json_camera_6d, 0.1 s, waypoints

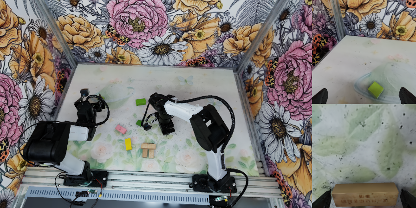R 43 125 952, -1 53 85, -36 -79 49, 92. L -354 -34 926, -23 -68 69, 97 -17 16, 93. Camera 897, 1 -52 -85
{"right": {"position": [0.043, 0.125, 0.952], "rotation": [-0.932, 0.304, -0.196, -0.362, -0.795, 0.487], "gripper": 0.092}, "left": {"position": [-0.354, -0.034, 0.926], "rotation": [-0.003, -0.710, -0.704, 0.973, -0.166, 0.163], "gripper": 0.093}}

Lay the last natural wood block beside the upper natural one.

{"right": {"position": [0.042, 0.126, 0.952], "rotation": [-0.931, 0.309, -0.195, -0.365, -0.799, 0.478], "gripper": 0.093}, "left": {"position": [-0.354, -0.035, 0.926], "rotation": [-0.003, -0.709, -0.705, 0.972, -0.166, 0.163], "gripper": 0.093}}
